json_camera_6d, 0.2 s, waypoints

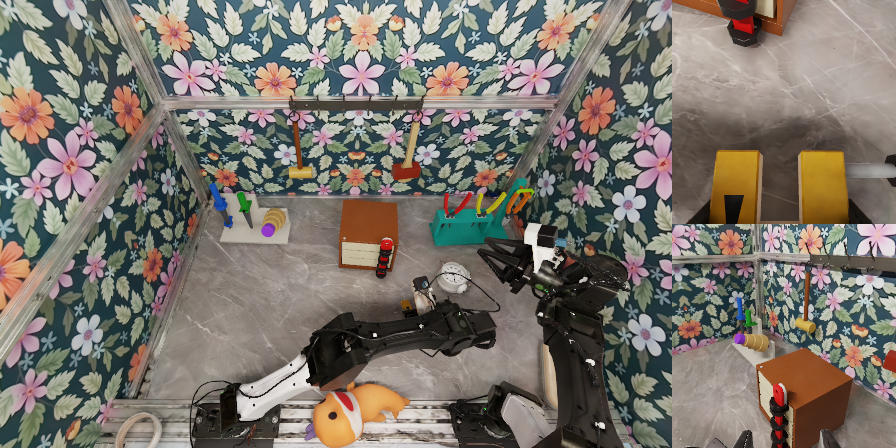R 323 52 669, -79 -47 40, 62 -61 49, 33. L 218 236 853, -13 -7 99, 97 -20 12, 62. Camera 889, -1 -64 -77
{"right": {"position": [0.323, 0.052, 0.669], "rotation": [-0.016, -0.638, -0.770, 0.619, -0.611, 0.493], "gripper": 0.033}, "left": {"position": [0.218, 0.236, 0.853], "rotation": [-0.193, -0.976, -0.099, 0.972, -0.204, 0.116], "gripper": 0.062}}

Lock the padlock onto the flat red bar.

{"right": {"position": [0.323, 0.052, 0.670], "rotation": [-0.015, -0.639, -0.769, 0.619, -0.610, 0.495], "gripper": 0.033}, "left": {"position": [0.201, 0.208, 0.823], "rotation": [-0.126, -0.988, -0.084, 0.989, -0.132, 0.070], "gripper": 0.021}}
